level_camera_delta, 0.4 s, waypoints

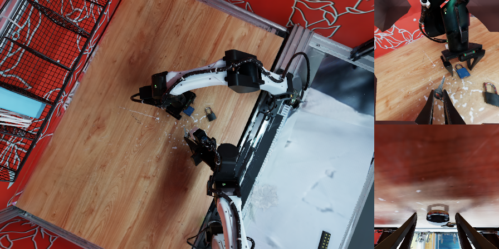R -1 858 131, 32 92 -22, 57 0 82, 69. L 9 764 13, -65 47 59, 74 23 63, 18. Camera 872, 0 100 8, 100 0 0

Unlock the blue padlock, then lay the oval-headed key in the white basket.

R503504501502499499440 L500500500500500500482
